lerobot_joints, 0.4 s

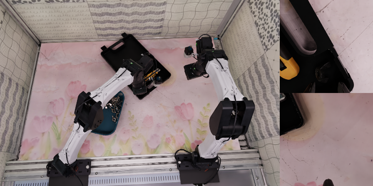R joints -1 105 92 -62 -4 -16, 403 -300 138, 24 7 -97, 25 -97 -1, 0. L joints -43 142 132 -72 5 41, 363 -54 55, 1 -17 -99, -100 -10 0, 30. Camera -8 -29 924, 38 -2 -92, -5 -100 0
{"right_j1.pos": -1.1, "right_j2.pos": 105.0, "right_j3.pos": 92.2, "right_j4.pos": -62.1, "right_j5.pos": -4.2, "right_j6.pos": -15.5, "right_grip.pos": 0, "left_j1.pos": -42.9, "left_j2.pos": 141.9, "left_j3.pos": 132.0, "left_j4.pos": -72.1, "left_j5.pos": 5.5, "left_j6.pos": 41.2, "left_grip.pos": 33}

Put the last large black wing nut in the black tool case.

{"right_j1.pos": -1.1, "right_j2.pos": 105.0, "right_j3.pos": 92.2, "right_j4.pos": -62.1, "right_j5.pos": -4.2, "right_j6.pos": -15.5, "right_grip.pos": 0, "left_j1.pos": -42.6, "left_j2.pos": 132.7, "left_j3.pos": 125.9, "left_j4.pos": -73.8, "left_j5.pos": 3.5, "left_j6.pos": 27.8, "left_grip.pos": 27}
